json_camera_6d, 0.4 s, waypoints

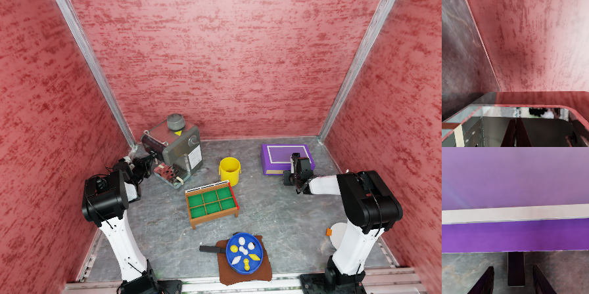R 337 144 934, 4 2 100, 100 0 -4, 35. L -344 51 925, 26 -60 76, 11 -76 -64, 0. Camera 803, -2 -70 -71
{"right": {"position": [0.337, 0.144, 0.934], "rotation": [0.003, -1.000, 0.020, 0.999, 0.002, -0.039], "gripper": 0.035}, "left": {"position": [-0.344, 0.051, 0.925], "rotation": [-0.960, -0.249, 0.128, 0.112, -0.761, -0.639], "gripper": 0.000}}

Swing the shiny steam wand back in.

{"right": {"position": [0.339, 0.138, 0.940], "rotation": [0.004, -1.000, -0.006, 0.999, 0.004, -0.036], "gripper": 0.036}, "left": {"position": [-0.329, 0.063, 0.918], "rotation": [-0.994, -0.108, 0.011, 0.078, -0.780, -0.621], "gripper": 0.000}}
